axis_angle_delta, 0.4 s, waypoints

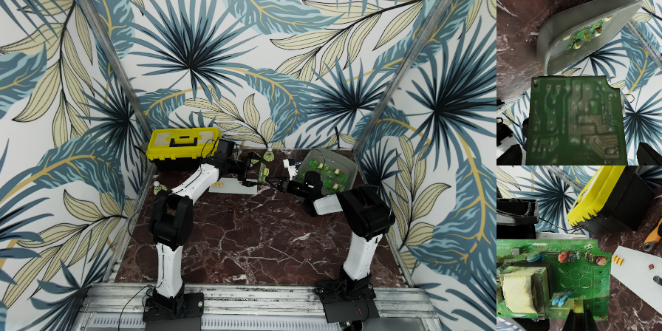R 407 -70 166, 47 88 -3, 49 -29 -82, 7. L 417 -40 210, 2 -93 -38, 80 -21 56, 90. Camera -93 67 887, 63 -6 -78, -9 -100 1

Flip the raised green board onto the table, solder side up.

right position: 0.0 0.0 -0.1; gripper: 0.0
left position: 0.0 0.0 -0.1; rotation: 0.42 0.90 -0.15 0.2; gripper: 3.2
